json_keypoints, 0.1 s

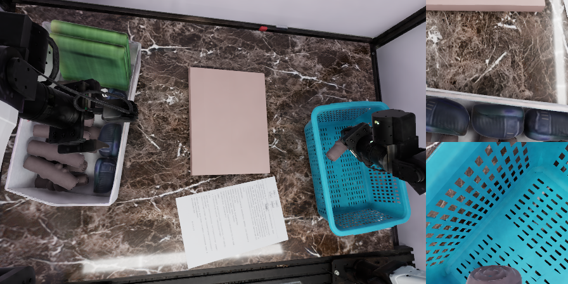R 393 -326 103, 42 -21 -88, -66 -74 -13, 36. L 393 306 175, -5 -49 -87, -100 0 6, 79. Camera 289 202 702, 13 -22 -97, -2 -98 22
{"right": {"points": [343.2, -300.5, 208.8, 411.4, -305.4, 106.4, 374.8, -346.6, 99.0]}, "left": {"points": [399.7, 364.1, 279.3, 343.7, 305.6, 177.9, 442.6, 305.9, 171.5]}}

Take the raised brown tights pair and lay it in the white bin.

{"right": {"points": [325.7, -297.3, 244.4, 396.9, -298.1, 147.3, 386.5, -314.4, 142.0]}, "left": {"points": [386.4, 348.6, 286.8, 329.4, 276.3, 195.1, 428.7, 278.2, 186.0]}}
